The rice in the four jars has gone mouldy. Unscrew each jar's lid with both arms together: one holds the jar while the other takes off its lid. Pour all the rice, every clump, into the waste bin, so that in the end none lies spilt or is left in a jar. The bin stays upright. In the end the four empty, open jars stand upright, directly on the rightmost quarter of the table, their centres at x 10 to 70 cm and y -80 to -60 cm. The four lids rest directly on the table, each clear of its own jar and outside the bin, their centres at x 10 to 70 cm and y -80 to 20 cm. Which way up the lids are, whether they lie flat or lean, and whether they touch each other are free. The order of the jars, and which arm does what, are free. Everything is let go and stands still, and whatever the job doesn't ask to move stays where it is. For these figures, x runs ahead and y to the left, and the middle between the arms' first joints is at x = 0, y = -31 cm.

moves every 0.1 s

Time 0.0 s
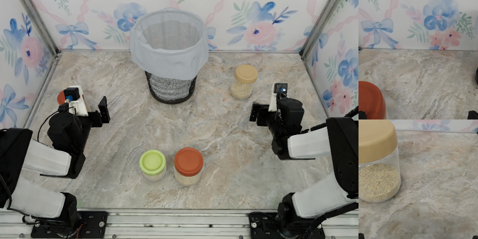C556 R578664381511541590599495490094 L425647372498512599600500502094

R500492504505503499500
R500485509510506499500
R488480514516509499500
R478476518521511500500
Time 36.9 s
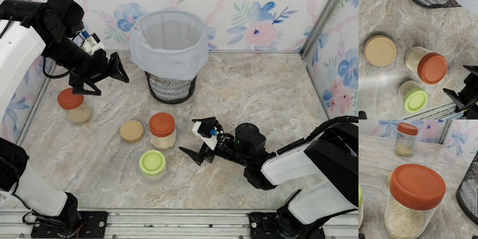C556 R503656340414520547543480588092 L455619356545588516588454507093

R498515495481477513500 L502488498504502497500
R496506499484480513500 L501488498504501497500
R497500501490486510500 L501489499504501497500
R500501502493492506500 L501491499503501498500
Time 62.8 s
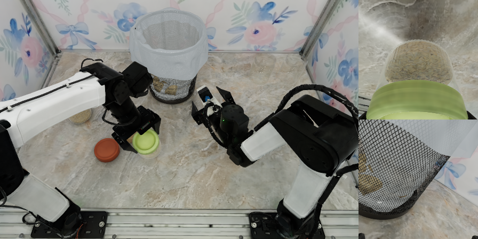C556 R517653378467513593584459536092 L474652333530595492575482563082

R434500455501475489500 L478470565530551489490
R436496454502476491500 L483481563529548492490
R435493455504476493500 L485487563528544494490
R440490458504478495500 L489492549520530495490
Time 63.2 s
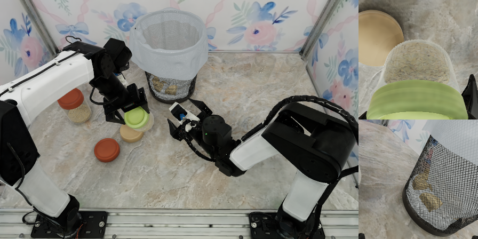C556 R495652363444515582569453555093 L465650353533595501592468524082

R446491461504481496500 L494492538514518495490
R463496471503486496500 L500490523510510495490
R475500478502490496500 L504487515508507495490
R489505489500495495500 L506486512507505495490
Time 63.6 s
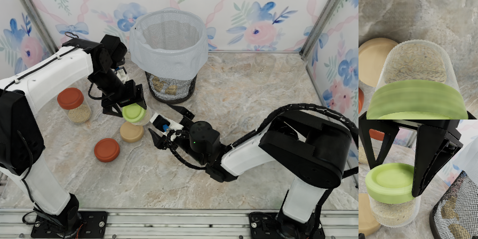C556 R482648353433511573561452563093 L463651358533595502594467514082

R495507495500498495500 L506486512506503494490
R499507497500499496500 L506486511506502494490
R499506497500499496500 L506487511505502495490
R499506497500498496500 L505488510505501496490
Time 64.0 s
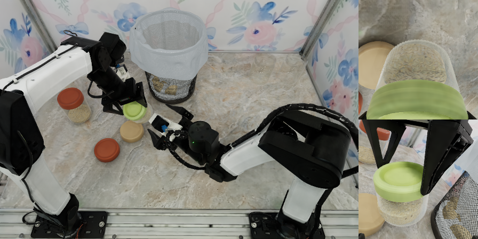C556 R481649353432512573560451564093 L464649360535594504593465511082

R499505497500498496500 L504492507504501497490
R500505497500499497500 L502497503
R500503498
R500501498
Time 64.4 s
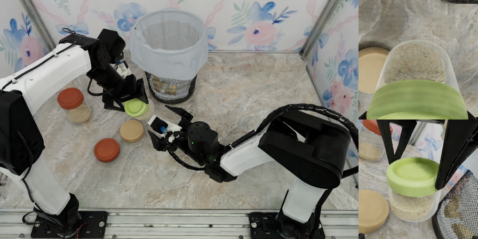C556 R481650353432514572558450564093 L465648362537593506592462509082

hold
hold
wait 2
R495499504500499501500
R489499508501498503500
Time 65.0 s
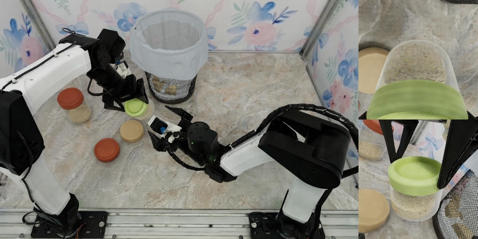C556 R481650353432514572558450564093 L465648362537593506592462509082

R479504519501497503500
R471509528501497504500
R473508530501499503500
R479504527
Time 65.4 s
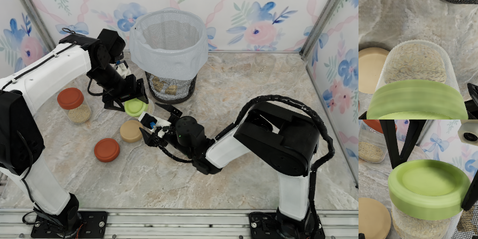C556 R472655359430514570556450566093 L465648362537593506592462509082

R482499521
R483498520
R485499519
R487501518
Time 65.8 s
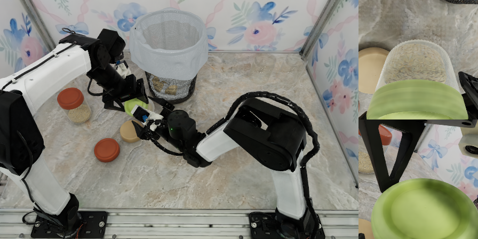C556 R466653364429511570557451565093 L465648362537593506592462509082

R493503513
R497506509
R501508506
R501507505
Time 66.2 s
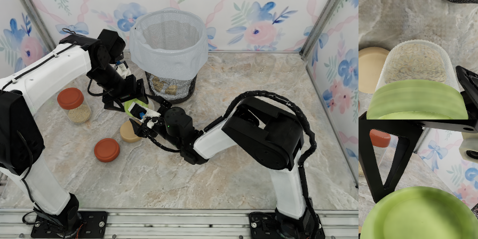C556 R464652365429511570557451566093 L464648362537593506592462509082

R501506506
R501505506
R501504505500501500468
R501502503500501501469
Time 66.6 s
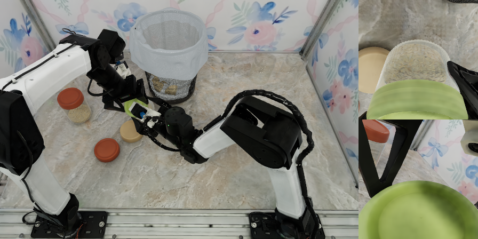C556 R465654367430512570557451565079 L464648362537593506592462509082

R500500501500500501482
R500499500500500501484
R500499500500500501484
R500499500500500501484
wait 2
